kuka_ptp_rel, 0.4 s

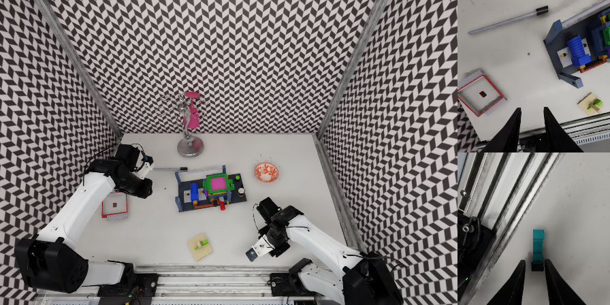R joints 32 64 34 -60 -10 -92, 112 -202 41, -9 14 -99, 84 55 0, 31. L joints -7 80 73 -68 2 8, 286 264 167, 25 -6 -97, -26 -97 0, 34. Camera -107 -60 880, 63 0 -77, 0 -100 -1

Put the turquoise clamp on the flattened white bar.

R: PTP_REL {A1 0.55, A2 1.16, A3 -2.08, A4 3.35, A5 0.00, A6 0.63}
R: GRIP(32.3)
